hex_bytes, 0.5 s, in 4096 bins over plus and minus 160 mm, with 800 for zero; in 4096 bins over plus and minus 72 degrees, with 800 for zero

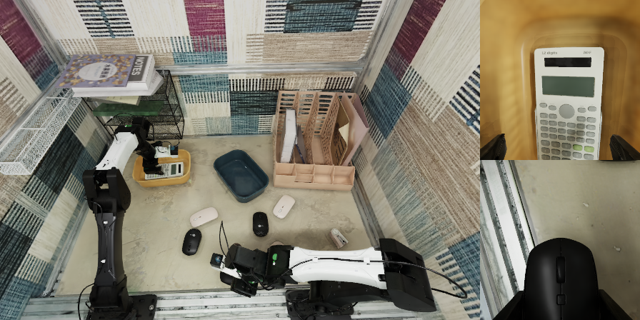R -19 795 184, -43 90 11, 25 -1 97, 61. L -354 806 640, 21 96 20, 13 17 -98, 92. Camera 875, -1 78 63, 100 1 0

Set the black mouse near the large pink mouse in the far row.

8008008008007FE805C7893D79D6648AE7CE6CE9B3
